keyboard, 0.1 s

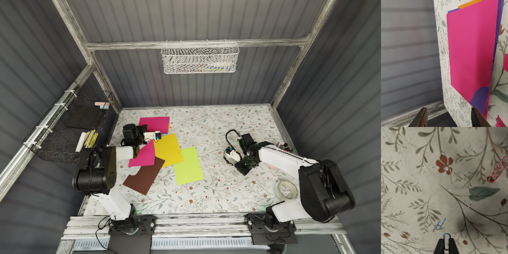R 241 783 324, -9 99 8, 73 1 69, 7. L -290 720 553, 9 46 89, -4 89 -45, 46. Camera 821, -2 79 62, 100 3 0

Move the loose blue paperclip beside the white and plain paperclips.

R> d6 w1 e4 x1
